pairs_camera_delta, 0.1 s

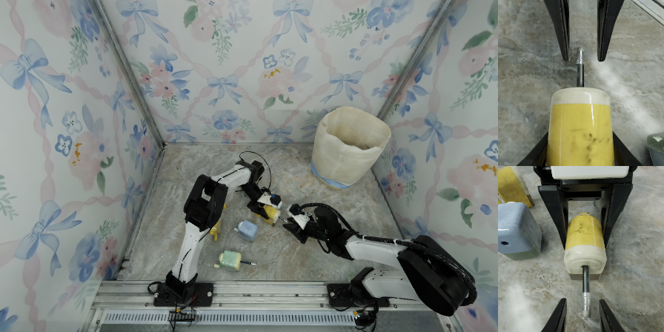R 158 231 862, -70 -2 72, 57 -63 53, 29. L 86 197 907, 57 77 29, -58 63 -52, 47. Camera 882, 0 -63 -78

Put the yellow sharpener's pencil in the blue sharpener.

R: position x=-10 y=-9 z=+9 rotation rx=+0.9 ry=-0.2 rz=+1.1 grip=+1 | L: position x=-1 y=+2 z=+1 rotation rx=+0.0 ry=-0.2 rz=+0.6 grip=-15
